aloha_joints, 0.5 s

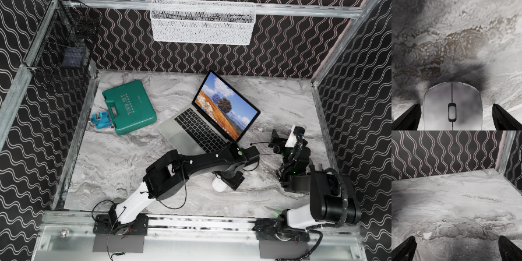R joints -5 88 14 60 -1 5, 369 -338 100, 96 -8 -25, -10 -99 -9, 93. L joints -65 130 104 -64 0 -26, 191 -90 21, 0 0 -100, -62 -79 0, 81. Camera -110 44 989, 47 -1 -88, 3 -100 2
[-1.134, 2.276, 1.820, -1.109, -0.001, -0.455, 0.87, -0.089, 1.530, 0.241, 1.048, -0.014, 0.088, 1.00]

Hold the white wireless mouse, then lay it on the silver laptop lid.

[-1.135, 2.284, 1.829, -1.118, -0.005, -0.456, 0.78, -0.089, 1.530, 0.241, 1.048, -0.014, 0.088, 1.00]
